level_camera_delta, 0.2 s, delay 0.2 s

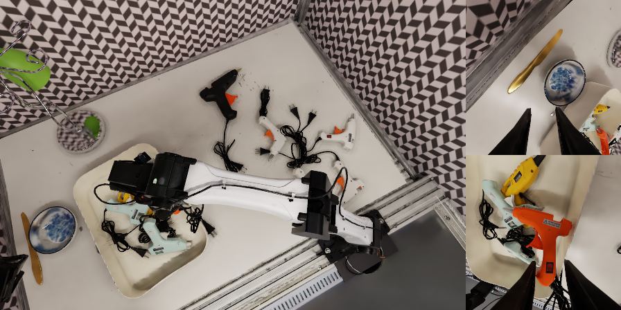R -151 628 89, -20 98 -1, 72 15 67, 42. L -500 644 -65, -5 93 36, 30 -33 90, 35. Camera 750, 0 95 31, 100 0 0

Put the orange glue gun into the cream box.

R496518497499498501499 L500500500500500500501
